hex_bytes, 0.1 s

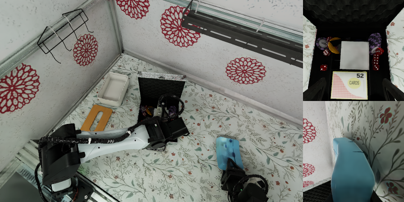R 323 720 92, 16 49 85, -12 87 -48, 34. L 34 665 263, 6 77 63, 99 2 -12, 92. Camera 764, -1 87 49, 100 1 0

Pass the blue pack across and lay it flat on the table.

8048187F07DE802802C2A800800800800800800000
